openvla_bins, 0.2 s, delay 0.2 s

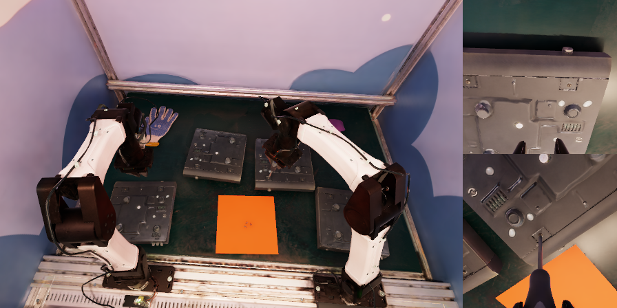R 144 28 812, -6 48 88, 73 62 -28, 26. L -282 60 804, -2 57 82, 100 -3 4, 21. Camera 851, 2 -55 -84

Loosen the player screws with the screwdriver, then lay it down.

128 128 128 128 126 126 1 128 128 128 128 128 128 52
